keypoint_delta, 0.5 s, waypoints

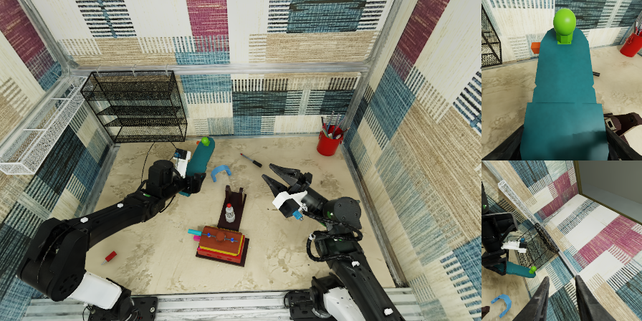R 66 485 357, -80 -30 52, 52 -79 34, 31. L -183 710 524, 40 48 78, 91 -12 -40, 78. Camera 881, -1 77 63, 100 2 0

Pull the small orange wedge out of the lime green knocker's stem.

R494494509509489511507495501 L522455467511449492601451480
